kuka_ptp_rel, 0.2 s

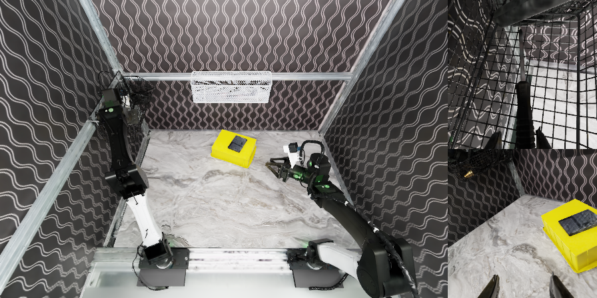R joints 9 65 39 10 -46 9, 318 -135 257, 55 81 -20, 73 -59 -35, 44. L joints 21 130 148 -61 2 11, 544 511 304, 69 24 -68, 22 -97 -13, 29. Camera -125 58 902, 62 1 -78, 1 -100 0

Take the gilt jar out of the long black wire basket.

R: GRIP(44.5)
L: PTP_REL {A1 -0.01, A2 -0.61, A3 -1.24, A4 0.86, A5 -0.04, A6 0.02}
L: GRIP(29.5)
